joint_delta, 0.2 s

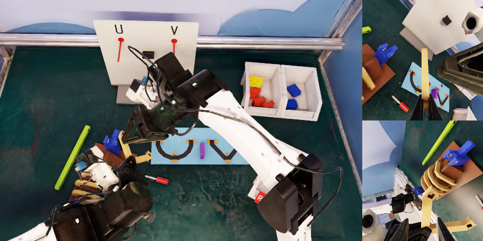R joints 39 120 119 -64 -44 25, 298 84 221, -21 72 -66, 31 -59 -74, 35. L joints -62 67 43 -17 -48 -81, 249 90 194, 89 -10 -44, 25 -71 66, 8. Camera -2 -3 859, 48 -4 -88, -2 -100 3

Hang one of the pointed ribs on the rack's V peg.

R511518487513494513501 L500503505496502498492
